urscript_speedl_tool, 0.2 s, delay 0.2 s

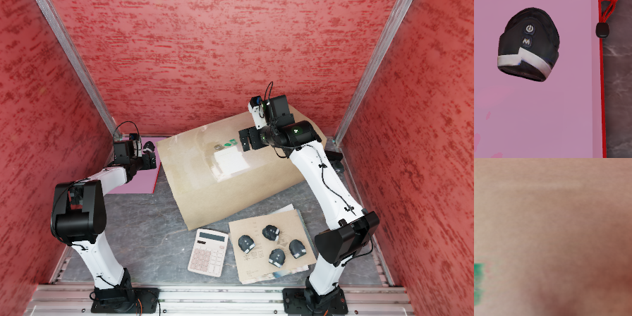R 65 541 548, -31 66 68, 91 0 41, 90. L -395 778 639, -5 63 78, 100 -2 8, 81. Camera 878, 1 77 64, 100 -1 0

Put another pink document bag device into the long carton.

speedl(in_tool([0.000, 0.000, 0.000, 0.00, 0.00, 0.00]), a=5) # right
rq_move(1) # right
speedl(in_tool([0.044, 0.012, 0.016, -0.04, 0.11, 0.05]), a=5) # left
rq_move(25) # left
